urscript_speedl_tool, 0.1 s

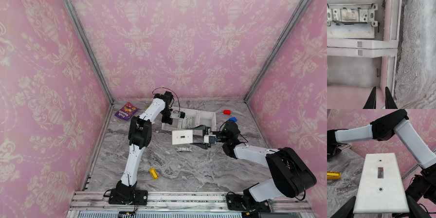R 128 658 378, -100 1 3, 2 -62 79, 70. L 27 808 575, 28 96 0, -14 5 -99, 11. Camera 897, -2 76 65, 100 3 0

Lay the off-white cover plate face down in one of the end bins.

speedl(in_tool([0.129, 0.088, 0.044, -0.10, 0.37, -0.60]), a=5) # right
rq_move(125) # right
speedl(in_tool([0.040, 0.122, -0.144, -0.16, 0.48, -0.45]), a=5) # left
rq_move(227) # left
